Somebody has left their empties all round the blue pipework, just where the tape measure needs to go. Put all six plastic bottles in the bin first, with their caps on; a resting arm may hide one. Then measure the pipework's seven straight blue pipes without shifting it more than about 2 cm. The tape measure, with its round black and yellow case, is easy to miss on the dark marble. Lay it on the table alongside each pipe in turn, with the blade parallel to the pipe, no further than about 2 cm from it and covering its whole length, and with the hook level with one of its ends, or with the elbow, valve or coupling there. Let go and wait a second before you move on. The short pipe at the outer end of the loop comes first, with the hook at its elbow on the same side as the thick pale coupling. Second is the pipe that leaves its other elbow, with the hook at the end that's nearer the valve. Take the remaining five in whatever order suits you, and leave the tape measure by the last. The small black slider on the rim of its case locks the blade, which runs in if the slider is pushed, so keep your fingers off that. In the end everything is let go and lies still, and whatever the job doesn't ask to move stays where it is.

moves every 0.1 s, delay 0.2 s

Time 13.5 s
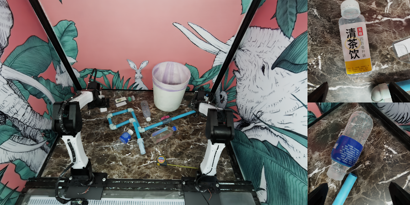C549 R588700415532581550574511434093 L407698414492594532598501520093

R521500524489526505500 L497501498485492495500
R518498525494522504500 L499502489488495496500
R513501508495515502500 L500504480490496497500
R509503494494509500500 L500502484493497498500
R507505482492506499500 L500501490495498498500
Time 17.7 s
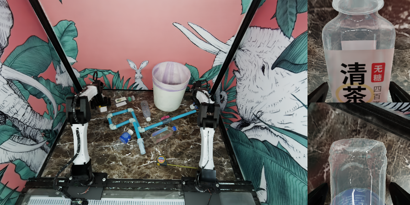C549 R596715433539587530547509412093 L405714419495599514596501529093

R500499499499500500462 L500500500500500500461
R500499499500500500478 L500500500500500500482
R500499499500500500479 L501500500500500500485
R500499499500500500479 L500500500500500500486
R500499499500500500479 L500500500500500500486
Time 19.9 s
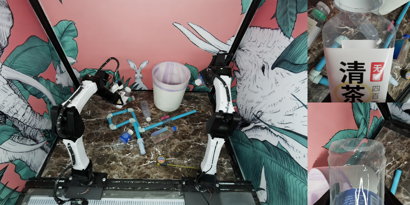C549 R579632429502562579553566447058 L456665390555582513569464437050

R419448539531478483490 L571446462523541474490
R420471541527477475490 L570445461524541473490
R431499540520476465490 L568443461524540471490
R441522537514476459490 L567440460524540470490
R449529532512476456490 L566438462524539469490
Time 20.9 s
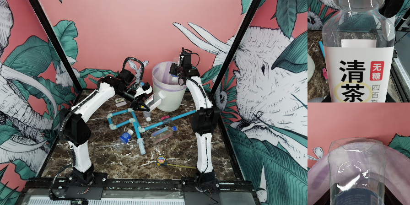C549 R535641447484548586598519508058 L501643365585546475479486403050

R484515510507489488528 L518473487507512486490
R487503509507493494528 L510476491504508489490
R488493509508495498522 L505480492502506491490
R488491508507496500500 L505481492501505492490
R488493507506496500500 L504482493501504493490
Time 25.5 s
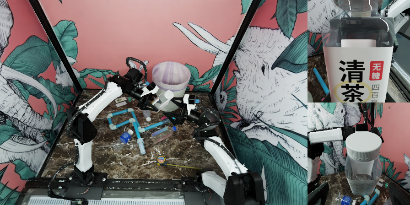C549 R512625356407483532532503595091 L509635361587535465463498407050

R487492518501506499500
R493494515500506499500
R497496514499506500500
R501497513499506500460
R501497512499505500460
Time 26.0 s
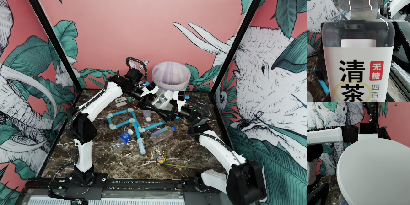C549 R507624358407484533534501594091 L509635361587535465463498407050

R501497510499504500463
R498497505500500499483 L501500503
R498497505500500499485 L501500503
R498498503500500500486 L502501502
R499499502499500500486 L502501501
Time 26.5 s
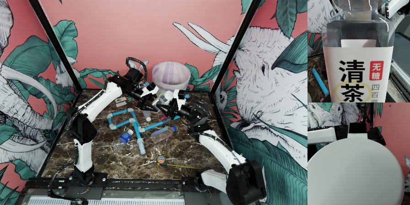C549 R507623361409484537537501593050 L508634360587534464463498407050

L502502502
L502502502
L502502502
L502502502
L501502502
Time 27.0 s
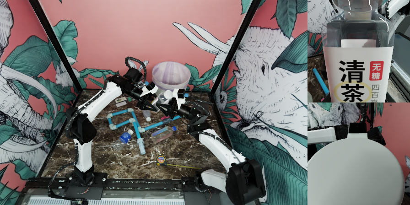C549 R507623361408485537537502593050 L508634360587534465463498407050

L501501502
L502501501
L501501501
L501501501
L501502501
L501501501
L501501501
L501501501
L501501501
L501501501501500501540
L501501501501500501540
L501501500499500500530
R503499500 L498500498
R503499500 L497499498497501499500
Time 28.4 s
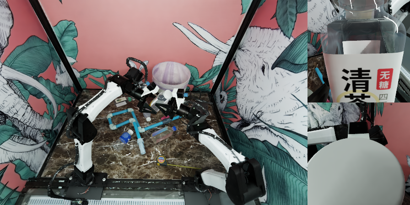C549 R506623361408485537537503593050 L509635361587536466464501407090

R503499500 L497500497497501500500
R502499499 L497500496497501500500
L498499496497501499500
R519508492498499500490 L499499497
R538517485494498499490 L499499497
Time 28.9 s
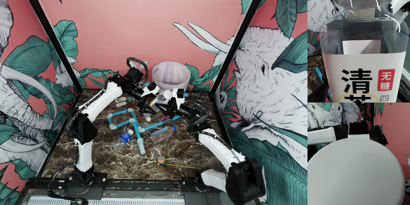C549 R507623361408485537537503593050 L509635361587536466464500407092

R560506499494510500490 L499499497
R569490513495520501490 L499499498
R552475538497523502490 L499499499
R534471557497522502490 L499498499
R515471573497519501490 L499498500
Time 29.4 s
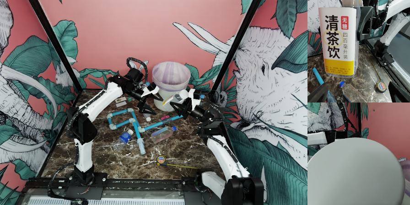C549 R531616366420482558558503581050 L509635360587535464463498407092

R510479584496520501490 L499498500
R505487588495521499490 L499498500
R503484585497522498490 L499498500
R502492585496523496490 L500497500
R502505586492524494490 L500497500
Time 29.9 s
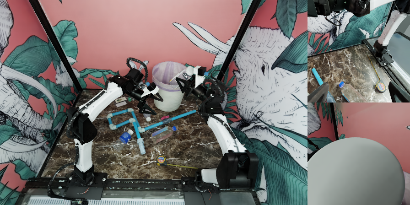C549 R534606396434483573573505568050 L509635360587535464463497407092

R501532583484523492490 L500497500
R500552578478522490490 L500497500
R500571566472521488490 L500497500
R499579557469520486490 L500497500
R499580548469518485490 L499497500
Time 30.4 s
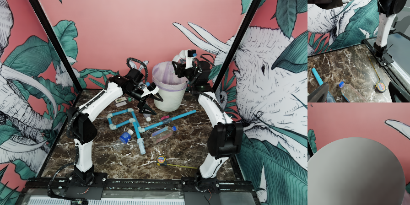C549 R533615429456505590590508543050 L509635360587535464463498407092

R498577544471516484490 L499498500
R497571538475513485490 L499498500
R495567533479510486490 L500498500
R495555523484506489490
R494543516489504492490
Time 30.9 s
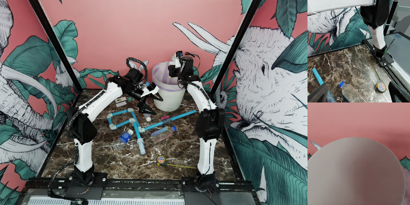C549 R531639447476538589597504524050 L509635360587535464463498407092

R496526508493502495535
R497512503497500497535
R496505501499499498524
R496505501
R496505501
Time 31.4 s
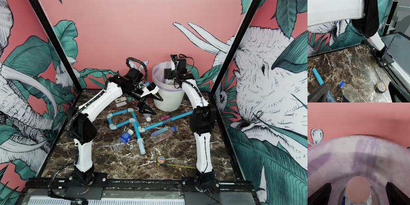C549 R531646449481546587598501521084 L509635360587535464463498407092

R495504501
R495505501
R496506501
R497506502
R499505502
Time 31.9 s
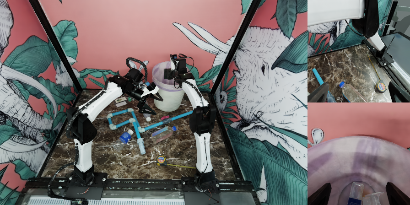C549 R530646449481546587598500522084 L509635360587535464463498407092

R500502501
hold
R501497500
R501497500
R501497500
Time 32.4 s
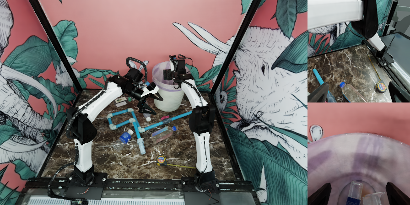C549 R530648450481547586598500522084 L509635360587535465463499407092

R500497500
R501498500
R500498500
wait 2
R501489483494497499500 L486515516503492507500
R501480467488494498500 L471530533506484513500
R500467445488491493500 L453544547507477519500
R497462428489487488500 L442553553505473522500
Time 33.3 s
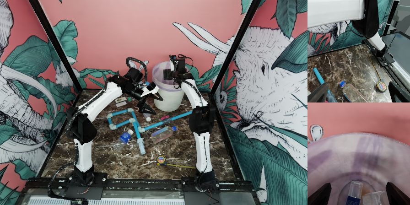C549 R530646448480550584597500523084 L507636363587538469467499406092

R495472415489484480500 L439556553504474523500
R491475409492480475500 L438558551503475523500
R490496409493477469500 L438558550502476524500
R493516412492475465500 L436558549502477524500
R494536419491472463500 L436558550501478525500
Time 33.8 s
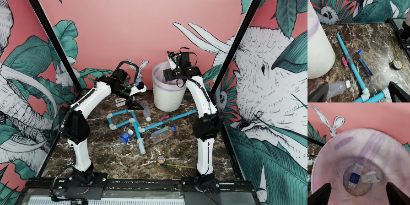C549 R526630420476560576589483542084 L484654384580560500501499400092

R494544425490470463500 L435563550498478525500
R495553434488468465500 L434570550495479526500
R495558440487467467500 L433571550493480526500
R496564446485466469506 L433566550494481526500
R497568448483465471506 L433560548494483525500
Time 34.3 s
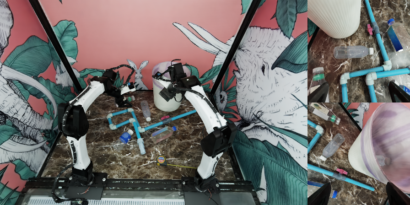C549 R520645393479578559554459574084 L461672403559579519527503404092

R497569450482464473505 L435558544493484524500
R498569451481463475500 L437558542492485522500
R497571450480461477500 L448552535492488518500
R496575450478461478500 L458546529493491514500
R496579449475462479500 L473533514494494510500
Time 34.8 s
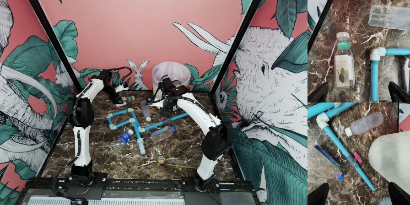C549 R515670377486593533499467594091 L438691426533591527545510411092

R496579448474463480500 L484523502495497507500
R500567452476470483500 L490517494494498505500
R503555456478476486500 L493515494495498504500
R506535467484485491500 L493515494495499504500
R509521474487491494500 L493515495495499503500
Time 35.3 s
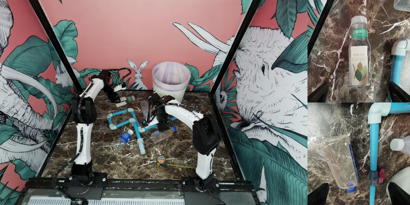C549 R511693366497600509459490591091 L434694429528592527547511413092

R511513477489495495500 L494514495495499503500
R511512479490497495500 L496513496496499502500
R511512479490498495500 L497509498
R511512479490499495500 L498503500
R510510480491499496500
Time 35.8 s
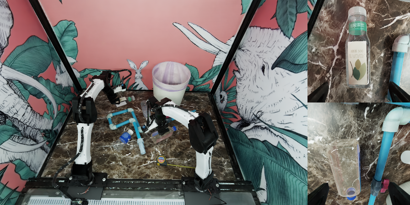C549 R511695365498600507454493589091 L433698428525594524548509413092

R508508485493499496500
R505504490495500498500
R502502495
R501500498
hold
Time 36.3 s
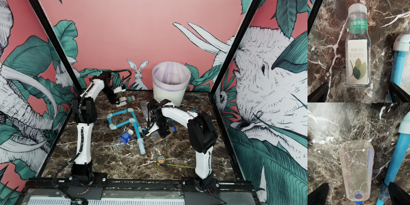C549 R513697360501600499453501588091 L432698428524594523548509413092

hold
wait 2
R496513505503500501500 L503511506503500500500
R493525509505500503500 L504522512505500499500
R495536507504500502500 L506536510503500500500
R496540507503500501500 L507543506501500500500
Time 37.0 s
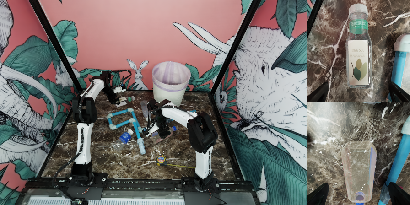C549 R513702359501600499453502588091 L433701430524594525548511413092

R496533506502500501500 L507539503499501500500
R497525505502500501500 L506533501
R496512506 L505518502
R496504506503500502500 L505509500
R496501506503500502500 L505504500
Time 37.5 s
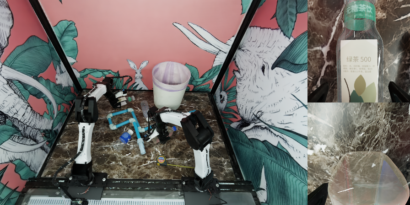C549 R514714358502600497453503588091 L433713430524594524549509413092

R497500505 L505504499
R498500504 L505504498
R499500502 L505504498
L505503498
L503501498
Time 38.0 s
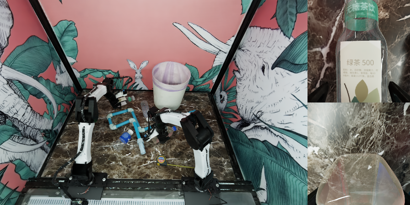C549 R513714359500600499453501588091 L433713431525594524549510413092

hold
hold
L499497501
L499496501
L499496501
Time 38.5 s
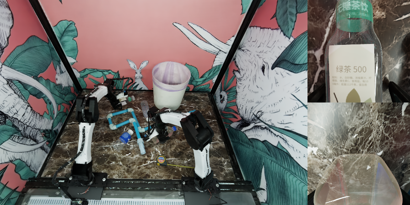C549 R513714359500600500453501588091 L434715430525594524548509413092

L499497501
L499497501
L499497501
L500497501
R500499500500500499460 L500497501500500500460
R500499500500500499460 L500497501500500500460
R500499500500500499464 L500497501500500500462
R500499501500500499479 L500497501500500500483
R500499501500500500480 L500497501500500500485
R500499501500500500480 L500497501500500500486
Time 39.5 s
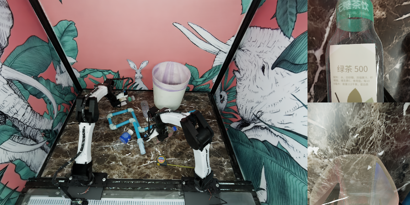C549 R513714359501600499453501588057 L434715430524594523548509413051

R499499502500500500480 L500498501500500500486
R506478495497500497490
R512457489495500494490
R509432500501500496490 L500502500
R505415510508500499490 L500502500
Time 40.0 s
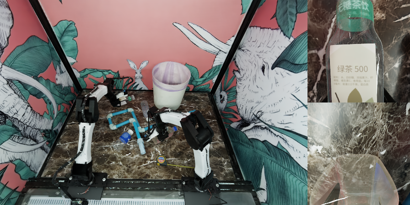C549 R514711358503600496453505588057 L434713430524594523548509413051

R502406522517500503490 L500481492498500498490
R504406529523501505490 L500461484495501497490
R507411532526502505490 L508432483500502492490
R507415536528503505490 L517408485507504487490
R506415540530504506490 L532402471510507481490
